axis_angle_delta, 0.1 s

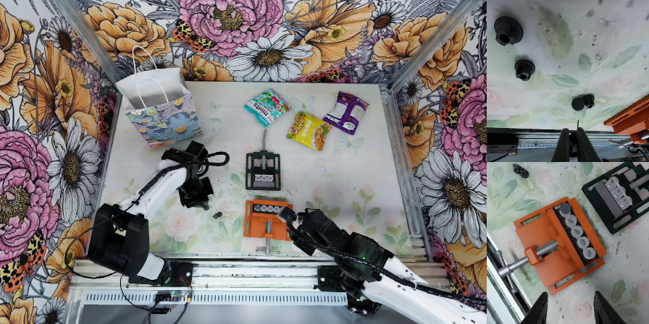R 152 -105 139, 35 41 -84, 84 -53 9, 41. L 219 177 69, -29 -24 -93, 41 -91 11, 9. Camera 58 51 912, 35 0 -94, 4 -100 1

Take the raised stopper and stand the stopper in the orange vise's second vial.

right position: 1.3 3.9 0.7; rotation: 0.27 -0.76 -0.59 11.7; gripper: 4.2
left position: 0.2 -4.2 1.7; rotation: -0.80 0.50 0.32 9.5; gripper: 0.5
